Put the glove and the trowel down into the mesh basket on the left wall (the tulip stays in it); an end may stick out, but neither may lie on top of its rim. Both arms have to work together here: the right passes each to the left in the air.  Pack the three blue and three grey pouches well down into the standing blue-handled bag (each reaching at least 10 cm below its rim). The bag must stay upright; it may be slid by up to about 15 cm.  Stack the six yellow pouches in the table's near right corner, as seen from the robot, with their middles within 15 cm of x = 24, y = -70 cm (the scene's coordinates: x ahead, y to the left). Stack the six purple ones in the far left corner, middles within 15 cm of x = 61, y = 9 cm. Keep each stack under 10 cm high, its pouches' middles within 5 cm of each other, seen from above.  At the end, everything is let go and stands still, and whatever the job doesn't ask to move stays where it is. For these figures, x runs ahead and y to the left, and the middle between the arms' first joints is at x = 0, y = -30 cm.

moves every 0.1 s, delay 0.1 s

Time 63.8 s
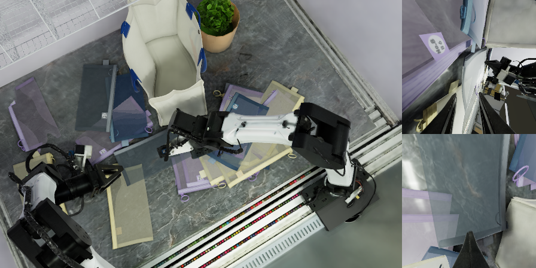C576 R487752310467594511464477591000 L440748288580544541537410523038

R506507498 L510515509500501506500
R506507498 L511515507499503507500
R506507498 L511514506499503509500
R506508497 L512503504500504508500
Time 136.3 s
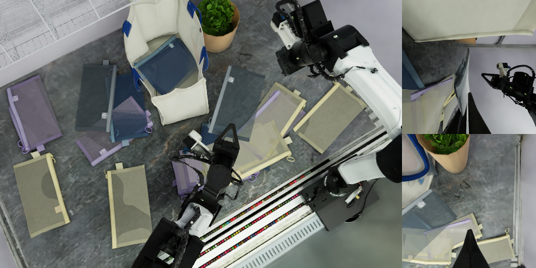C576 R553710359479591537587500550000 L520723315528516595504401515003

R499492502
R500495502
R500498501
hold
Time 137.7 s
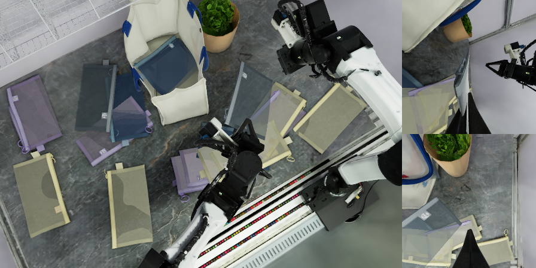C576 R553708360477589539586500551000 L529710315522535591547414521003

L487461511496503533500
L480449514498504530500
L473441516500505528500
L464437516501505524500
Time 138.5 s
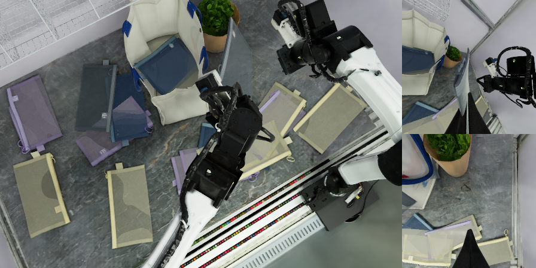C576 R553708360477589539586500551000 L517673324513538592582443512003

L445458501495507515500
L436474501490505516500
L431487502487504516500
L439509507483503513500
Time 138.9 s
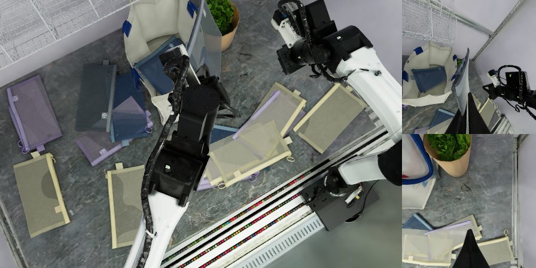C576 R553708360477589539586500551000 L497656326509540591589455511003

L450532514480503510500
L476559520476507506500
L495571522475509503500
L503569527478511501500
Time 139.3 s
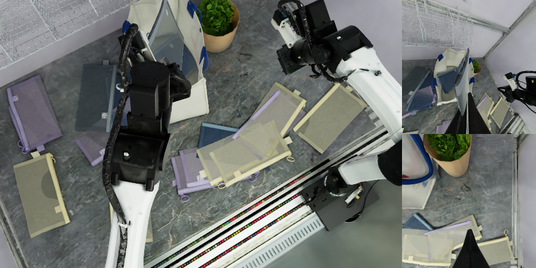C576 R553708360477589539586500551000 L481659330505554584592465516003

L502562531482510500500
L492552538489507501500
L485547543493504501500
L484545546496501501500
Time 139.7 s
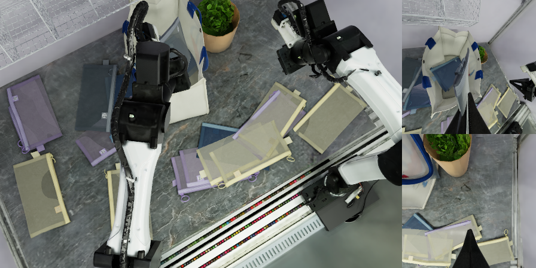C576 R553708360477589539586500551000 L482677339511568573594469514003

L486545548499499501500
L496554537496498501500
L504561527495497500500
L504543519497497500500
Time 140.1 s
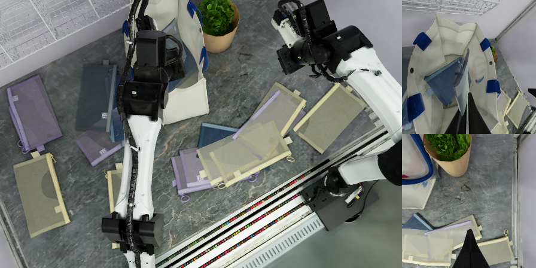C576 R553708360477589539586500551000 L479692350510572569595472515003

L501527514499497499500
L501512513501497499520
L499508511502497499520
L499509510501497499512
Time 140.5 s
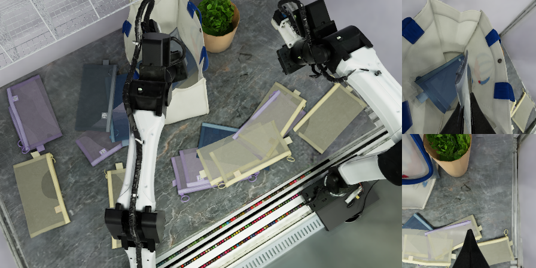C576 R553708360477589539586500551000 L480699352510573567595473516016

L499510509
L499512507
L500511504
L500505502
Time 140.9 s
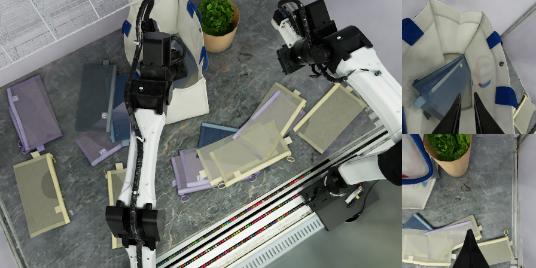C576 R553708360477589539586500551000 L480701354509573568594472518022

hold
L500497500
L500497500
L500497500
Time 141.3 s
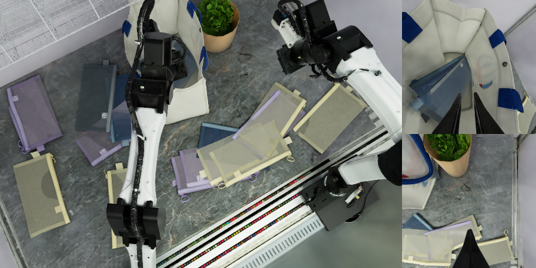C576 R553708360477589539586500551000 L480702354508573568594472518022

L500498499
L500498500
L500498499
L500498499
L500498499
L500498499
L500498500
L500498500
L500483497503500500500
L499468494506500499500
L498451487509498499500
L498434481512497499500
L501424471513496497500
L506424464513497495500
R504517477493496494500 L515447451506500488500
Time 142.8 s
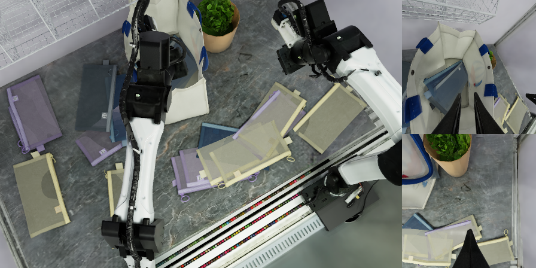C576 R553708360477589539586500551000 L480685349508566575594469517022

R507533454486492487500 L523468443500504483500
R509546437481489484500 L526489438496506479506
R510551428479487482500 L528498439495508478506
R511548430481487483500 L529508444495508477506
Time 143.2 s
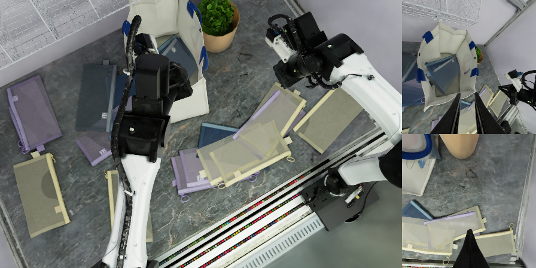C576 R553717348483595526582499557000 L485676331518564575589457516026

R510546432482488484500 L529512450496509477500
R509546433482488485500 L528520455496509477500
R509545435483488485500 L528526459496510477500
R508545442485490487500 L527532462497510476506
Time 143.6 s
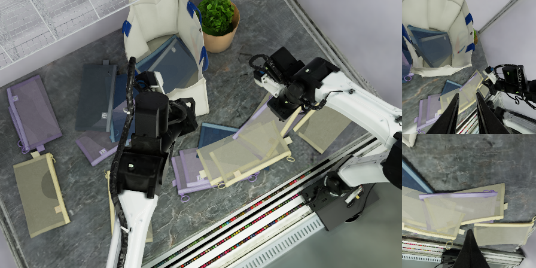C576 R553731328496600507571498570000 L492684314535564568579441515030

R507545448486491488500 L526535465497511475506
R506542467490495491500 L525538466497512474506
R505538483494498495500 L525538468497512474500
R505529492497500497500 L521541470497512473500
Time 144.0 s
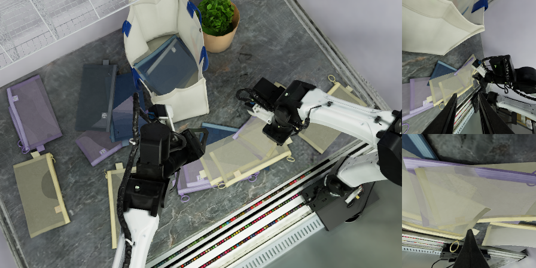C576 R554744314507600496563499578000 L500702301554561558566427515037

R505523493 L520542471497512473500
R508519491497501497500 L514553466492510476500
R512519489496501496500 L510565460486508480500
R513515489495501496500 L506547472489505486500
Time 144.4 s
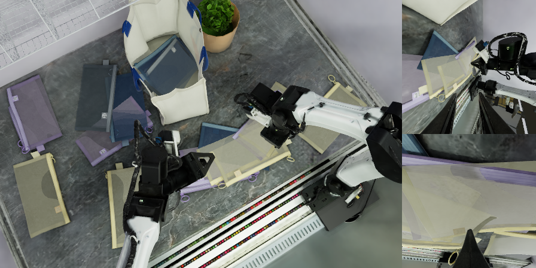C576 R554749314507600496563499578000 L504722289571553546550416519038

R512513489495501496500 L504522485494503491500
R512512488495501495500 L503495499502502494500
R512511488495500495500 L501490502504502495500
R512511488495500495500 L500494499502502496500
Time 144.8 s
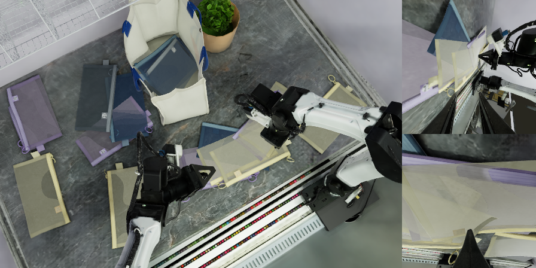C576 R554750314507600496563499578000 L505732284576551540545414526038

R512511488495501495500 L500496498501501497500
R512510488495501495500 L499498498
R512509489495501495500 L500500497
R512509489495501495500 L499501497
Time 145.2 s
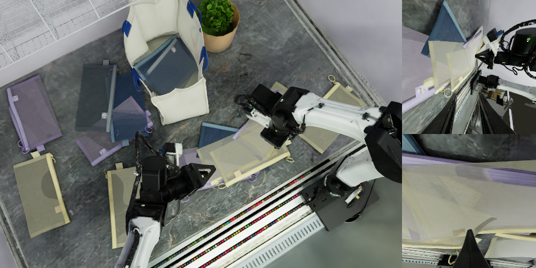C576 R554750314507600496563499578000 L506730285577549541543413523038

R512509489495500495500 L499502497
R511509488495500495500 L499502497
R511509488495500495500
R511509488495500495500
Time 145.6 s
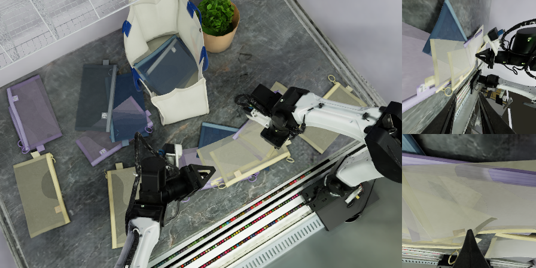C576 R554750314507600496563499578000 L505731284578548540542413524038

R512509489495501495500
R512509489495501495500
R512509489495501495500
R511509489495500495500
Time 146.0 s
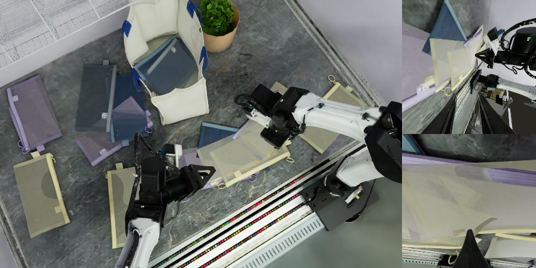C576 R554750314507600496563499578000 L505731284578548540542412524038

R512509488495500495500
R511509489495500495500 L505504508502499500500
R511509489495500495500 L509508515504499500500
R511509489495500495500 L514515516503499500500
R511509489495500495500 L517523514
R512509489495500495500 L513524510501500500500
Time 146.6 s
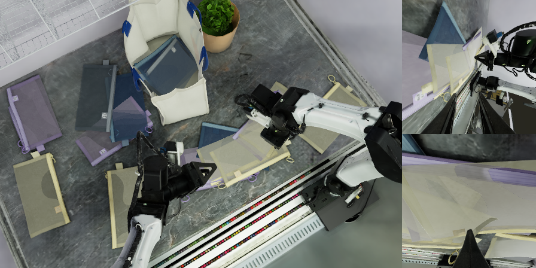C576 R554750314507600496563499578000 L507733287578547542541412522038

R512509489495500495500 L508522507
R511509489495500495500 L503522504
R511509488495500495500 L503521503
R511509489495500495500 L503524501499500501500
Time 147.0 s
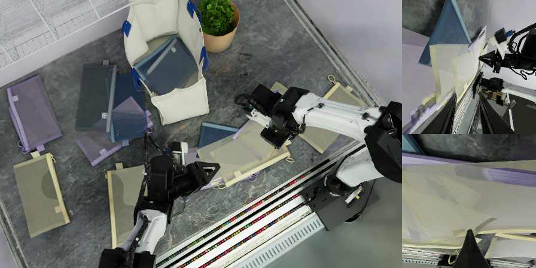C576 R554750314507600496563499578000 L509739288578547541541411522038

R512509489495500495500 L503527499497500502500
R512509489495501495500 L503521499497500502500
R511509489495500495500 L502515499
R511509489495500495500 L507509503
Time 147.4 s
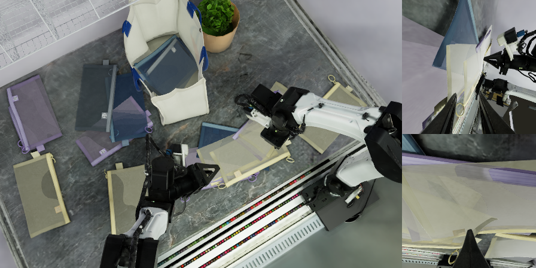C576 R554750314507600496563499578000 L509744287578547541541412524038

R511509489495500495500 L510509506499499501500
R511509489495500495500 L514509508
R511509489495500495500 L516508510
R511509489495500495500 L516509510498499502500
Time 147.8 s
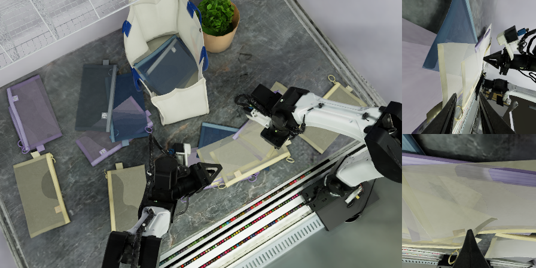C576 R554750314507600496563499578000 L511744288578547541541412523038

R511509489495500495500 L515510509497499502500
R511509489495500495500 L512506507497499502500
R511509489495500495500 L510501505496499502500
R511509489495500495500 L511490508499499501500
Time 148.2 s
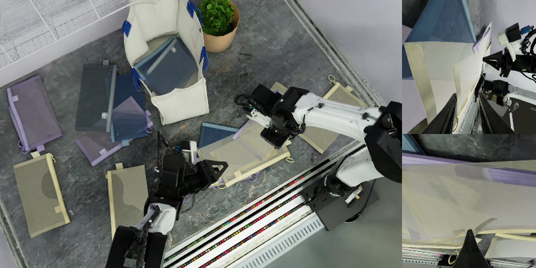C576 R554750314507600496563499578000 L515744290578547540541412524038

R511509489495500495500 L513479512503499499500
R511509489495500495500 L514471514509500492495
R511509489495500495500 L516463516516501484495
R511509489495500496500 L515474513515502483492
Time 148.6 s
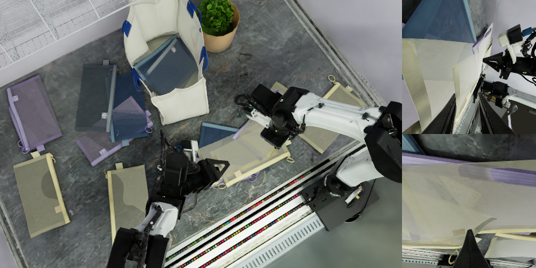C576 R554750314507600496563498578000 L516743290578548541540412527035

R510509489495501496500 L513487508512502484492
R510510489495500496500 L510492505509502489492
R509510488495500496500 L508490504507502492492
R509510488495500496500 L508488505507503495492
